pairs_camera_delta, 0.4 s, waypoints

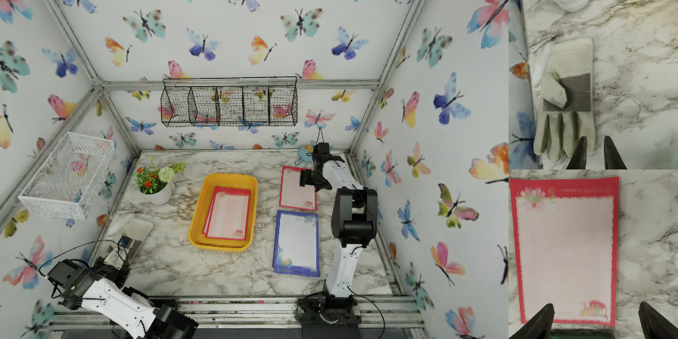R 254 64 991, 2 34 94, 99 12 -7, 84. L -437 310 767, -7 0 100, 91 41 7, 19. Camera 901, -1 -63 -77

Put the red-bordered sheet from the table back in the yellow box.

R: position x=+1 y=-4 z=+54 rotation rx=+2.0 ry=-0.1 rz=+0.2 grip=+7 | L: position x=+0 y=+0 z=+0 rotation rx=-0.4 ry=+0.5 rz=-0.5 grip=+2
